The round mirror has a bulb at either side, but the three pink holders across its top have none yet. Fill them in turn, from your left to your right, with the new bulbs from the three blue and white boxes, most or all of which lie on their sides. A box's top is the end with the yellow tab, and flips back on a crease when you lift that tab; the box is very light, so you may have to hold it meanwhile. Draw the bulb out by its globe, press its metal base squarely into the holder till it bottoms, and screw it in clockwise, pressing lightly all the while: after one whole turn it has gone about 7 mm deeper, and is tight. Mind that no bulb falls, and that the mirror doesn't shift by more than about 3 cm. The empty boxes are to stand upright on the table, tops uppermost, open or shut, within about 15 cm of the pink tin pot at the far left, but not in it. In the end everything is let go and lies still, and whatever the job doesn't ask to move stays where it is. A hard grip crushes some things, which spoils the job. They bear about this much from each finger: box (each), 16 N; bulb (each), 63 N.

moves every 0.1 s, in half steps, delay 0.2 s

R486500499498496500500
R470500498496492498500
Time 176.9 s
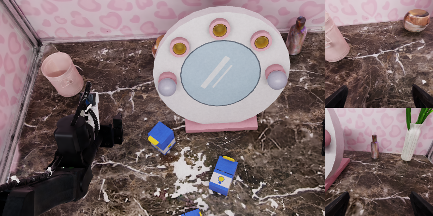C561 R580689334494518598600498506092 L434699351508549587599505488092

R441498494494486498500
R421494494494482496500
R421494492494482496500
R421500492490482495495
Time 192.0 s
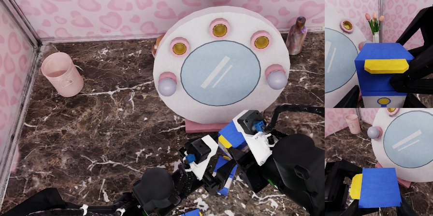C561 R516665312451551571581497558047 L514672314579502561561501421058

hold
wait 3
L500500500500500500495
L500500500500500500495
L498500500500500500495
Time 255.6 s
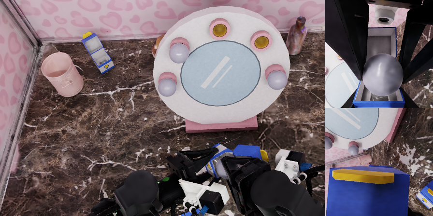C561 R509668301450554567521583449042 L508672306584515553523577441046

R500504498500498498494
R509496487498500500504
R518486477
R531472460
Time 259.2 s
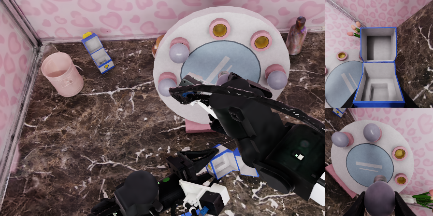C561 R513646336489546588550426545042 L508672305584515552523577441046

R504446560520516495500
R503450548518514499500
R503456540516512503500
R504460534514510505500
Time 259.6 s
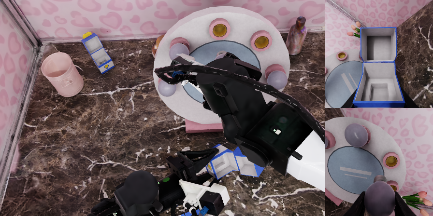C561 R513645346498543590545420539042 L508672305584515552523577441046

R504462532513508507500
R502462530513506509500
R500464528513506509500
R498464528513506509500
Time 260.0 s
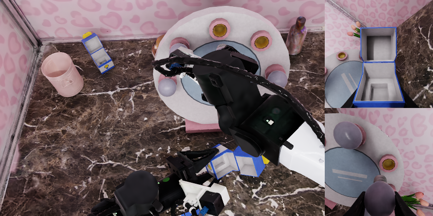C561 R513645351501542591543418537042 L508672305584515552523577441046

R494464525513504511500
R495462520513504511500
R497460514513504511500
R495460510511504511500
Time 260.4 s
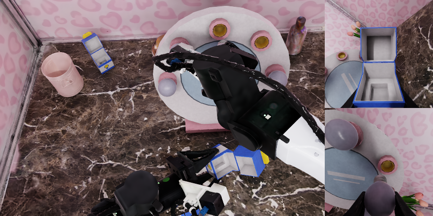C561 R514645353502541591543417536042 L508672305584515552523577441046

R495462510511504511500
R495462510511504511500
R497468508509504511500
R498480506507504508500
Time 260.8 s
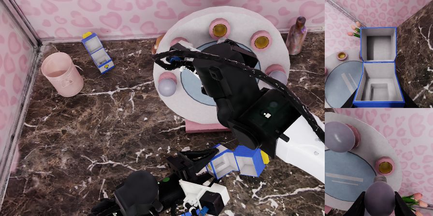C561 R513644354502540592544417535042 L508672305584515552523577441046

R500492502502504506500
hold
hold
hold
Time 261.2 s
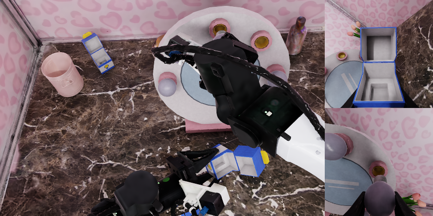C561 R513640355501537593547418532042 L508672305584515552523577441046

hold
hold
hold
hold
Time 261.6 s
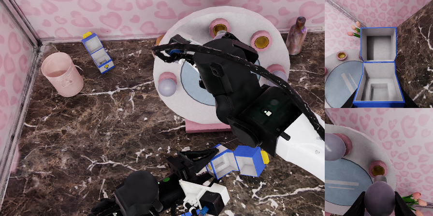C561 R513640355502536593549418531042 L508672305584515552523577441046

R500506506 L500500500477498486500
R499508512 L500500500458494473500
R497512516 L500500500443492466500
R499510514 L502500498456494473500
R499508514502498498500 L502498498454494471500
R497504514 L502498498450494467500
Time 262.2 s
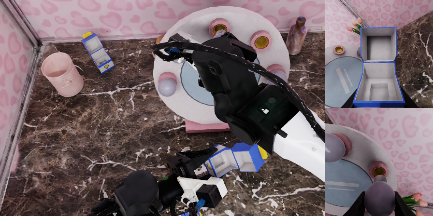C561 R513642356503537593548418531042 L508672305584515552532564430046

R493504517 L502498498443492464500
R493508517 L502498498448494468500
R495506512 L502498498433490457500
R494500506 L502498498418488448500
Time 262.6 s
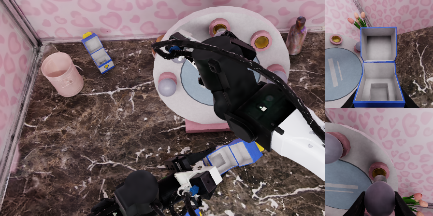C561 R513643358503536593548418530042 L508672305584515552542543420046

R494494504 L502498498433492457500
R494494504 L502498498456494471500
R494494502 L502498496475498484500
R496496502 L502498498485500491500
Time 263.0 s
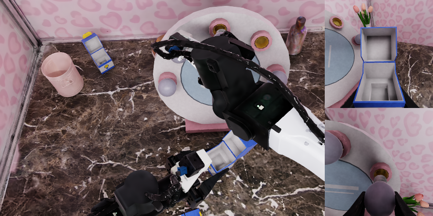C561 R513644359504537593548418531042 L508672306584515552551508415046

R498496502 L502498496492500495500
L502498498496500496500
hold
hold
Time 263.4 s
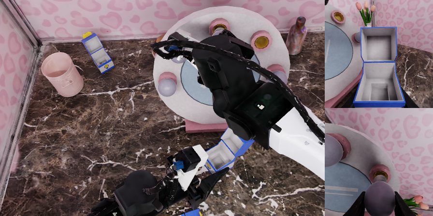C561 R512643359502536593548418531042 L508672306584515552553499415046

hold
R500500502 L488500505500498500500
R500502506 L475500512500496502500
R501502510 L450502524498490502500
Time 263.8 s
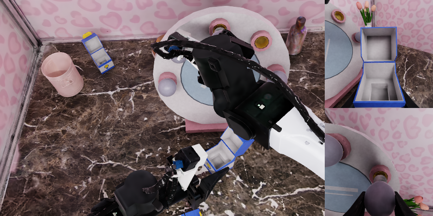C561 R512643359502536593547418531042 L508672306584515552553497415046

R501504512 L428506529498488504500
R499508512 L427516523496490506500
R499510510 L427528519495492508500
R497508510 L427534519493492511500
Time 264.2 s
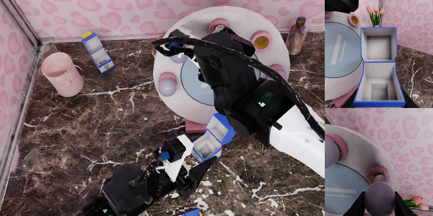C561 R513643361502536593548418530042 L500669312580513559560497420046

R497508510 L421534522493492511500
R497506508 L446528508495498508500
R499512508 L450530508495498510500
R499516508496500500500 L445534510493498511500
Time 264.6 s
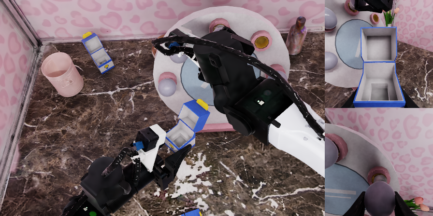C561 R513643361502536593547418531042 L487670318573515566567496426046

R499520508 L427532519493494511500
R499522508494502500500 L426536529495492510500
R500526506492502501500 L438540530495496510500
R498528502490502501500 L446546532495498510500
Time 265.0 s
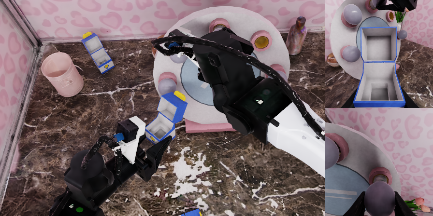C561 R512644362502537593547418532042 L476671324568517571573496432046

R500528502491496491500 L453544539495500508500
R500528504491492481500 L457532547500500506500
R500530504492490470500 L460520555504500506500
R500530504492490474500 L479500538510504503500
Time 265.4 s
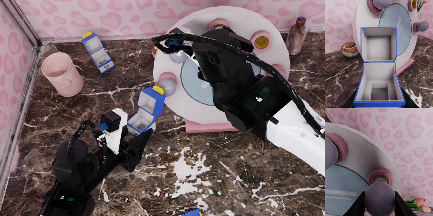C561 R512645362502537593546418532042 L465679332561524575578494438046

R500530506492490472500 L479494540512504503500
R500530506492488469500 L473500546512502503500
R501530508493486464500 L458512561508498505500
R500530506494490472500 L471508542508500505500
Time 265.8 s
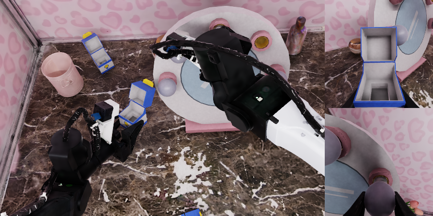C561 R513645363502538593536413535042 L459683340559526577580493441046

R500530506493480452500 L475504540510500505500
R500530506493472430500 L473506546510500505500
R501530508492464410500 L458516561506496506500
R500530506493470428500 L469512542506498506500
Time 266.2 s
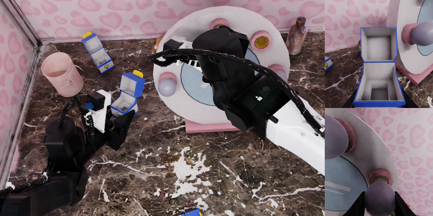C561 R513645363502538593519409537042 L453686348555526579583494444046

R501532508492476442500 L471512540506498506500
R500532506493482452500 L469514544506498506500
R501532508493484456500 L456522561504496506500
R500532506494488466500 L467518542502498506500
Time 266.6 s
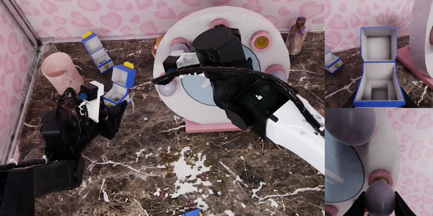C561 R513644363501538593485408537042 L446689357551526582585495448046

R500532506492480448500 L471518540502498506500
R500532506493470426500 L469520544502498506500
R500532506492462408500 L458530559500496506500
R500532506494488468500 L458542563500494506500
